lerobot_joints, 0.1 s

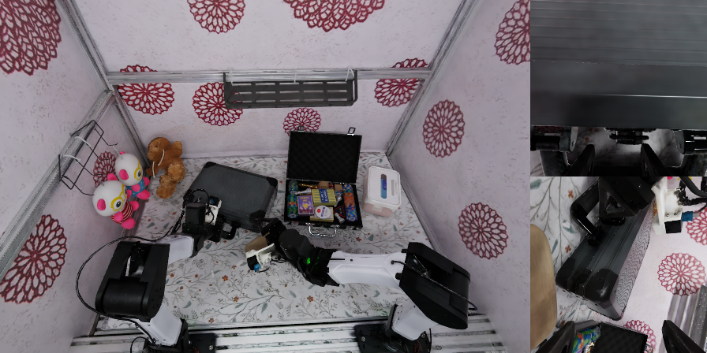R joints 57 96 46 24 20 -86, 297 49 141, 76 52 -40, 26 31 91, 76. L joints -8 96 38 11 9 8, 383 225 40, 65 -25 -72, -35 -94 1, 42. Camera -95 71 868, 65 -3 -76, -5 -100 0
{"right_j1.pos": 56.7, "right_j2.pos": 95.5, "right_j3.pos": 45.6, "right_j4.pos": 24.2, "right_j5.pos": 20.1, "right_j6.pos": -85.9, "right_grip.pos": 81, "left_j1.pos": -7.8, "left_j2.pos": 96.0, "left_j3.pos": 37.8, "left_j4.pos": 10.7, "left_j5.pos": 8.8, "left_j6.pos": 8.5, "left_grip.pos": 45}

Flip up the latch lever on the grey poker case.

{"right_j1.pos": 56.7, "right_j2.pos": 95.5, "right_j3.pos": 45.6, "right_j4.pos": 24.2, "right_j5.pos": 20.1, "right_j6.pos": -85.9, "right_grip.pos": 82, "left_j1.pos": -8.8, "left_j2.pos": 99.1, "left_j3.pos": 39.1, "left_j4.pos": 13.1, "left_j5.pos": 8.4, "left_j6.pos": 8.6, "left_grip.pos": 48}
